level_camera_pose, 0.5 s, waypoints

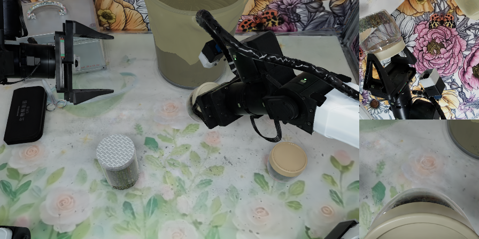R 71 505 411, -45 72 53, 80 6 59, 78. L -132 414 423, 93 28 25, 3 -71 71, 94. Camera 704, 1 81 58, 100 -1 0
R518626353455572553580506559078 L467603356593528525503429571094

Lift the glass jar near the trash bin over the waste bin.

R497607357434535566571500571061 L467603356593528524503429571094
